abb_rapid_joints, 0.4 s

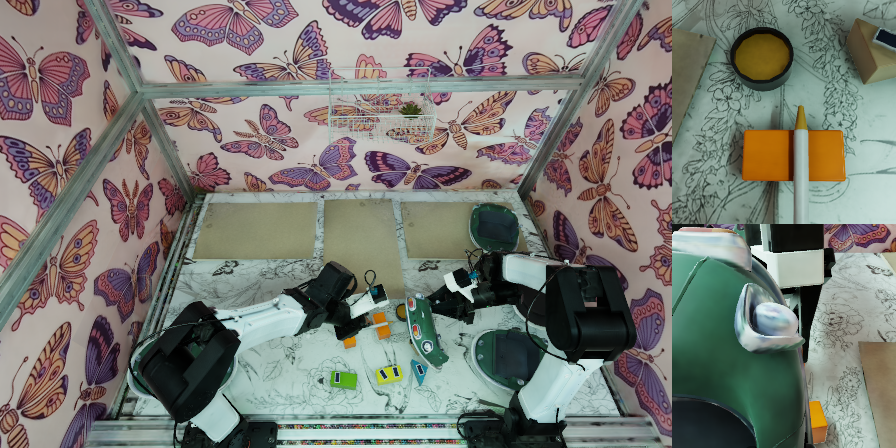R joints 0 105 57 -66 -77 -114, 251 -140 134, -8 98 -20, 100 8 -1, 20. L joints -42 93 48 -10 21 27, 245 2 73, 17 -64 -75, -97 -25 0, 24. Camera -116 61 883, 63 1 -77, -1 -100 -2
T_ROB_R: MoveAbsJ [0.1,105.1,56.6,-65.6,-77.2,-114.1], vmax, fine, tool0;
T_ROB_R: g_MoveTo 20.0;
T_ROB_L: MoveAbsJ [-42.1,92.7,48.1,-9.7,21.2,27.1], vmax, fine, tool0;
T_ROB_L: g_MoveTo 23.7;

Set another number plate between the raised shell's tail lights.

T_ROB_R: g_MoveTo 0.0;
T_ROB_L: MoveAbsJ [-48.0,85.9,49.0,-23.2,10.3,8.7], vmax, fine, tool0;
T_ROB_L: g_MoveTo 24.2;
